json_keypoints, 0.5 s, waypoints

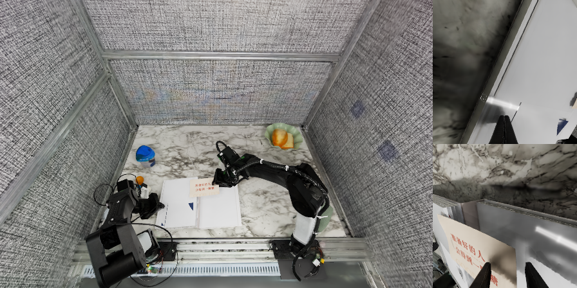R 273 30 69, 4 48 -88, 0 -88 -48, 35. L 177 287 39, 29 -49 -82, 41 -71 57, 0. Camera -141 52 868, 64 -2 -77, -2 -100 2
{"right": {"points": [268.4, -28.3, 174.2, 273.2, 53.7, 82.5, 273.0, 5.4, 55.9]}, "left": {"points": [142.0, 346.1, 137.9, 181.2, 280.0, 45.1, 172.9, 294.2, 33.7]}}

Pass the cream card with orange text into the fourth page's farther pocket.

{"right": {"points": [262.7, -4.4, 187.3, 261.5, 71.0, 89.9, 262.2, 20.1, 66.6]}, "left": {"points": [141.0, 345.9, 136.1, 178.5, 280.9, 41.9, 170.0, 295.1, 30.8]}}
